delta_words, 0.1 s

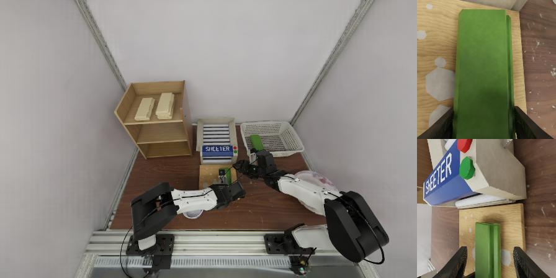R 154 699 376, -57 64 51, 73 68 -4, 52. L 83 758 274, 18 83 53, 98 -20 -2, 70. Camera 795, -1 77 64, 100 1 0

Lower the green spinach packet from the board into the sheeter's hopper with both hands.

R left 11 down 11 near 2 tipaway 0 close 1 L left 1 up 9 near 2 tipnear 3 cw 1 tipright 7 close 7
